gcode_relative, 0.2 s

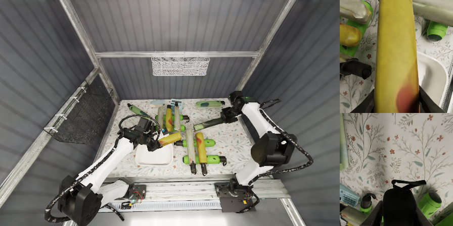R 393 -322 162, 26 6 -96, -92 -27 -27, 36. L 235 123 149, 19 -51 -84, -94 -35 1, 44. Camera -53 57 795, 63 -1 -77, -2 -100 -1

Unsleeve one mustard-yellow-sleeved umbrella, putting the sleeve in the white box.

T1 G91 G1 X27.4 Y-6.4 Z-5.8 A1.1 B-2.3 C-2.2 S0.0
T2 G91 G1 X-8.9 Y20.4 Z-1.5 A-1.9 B1.6 C-3.5 S0.0
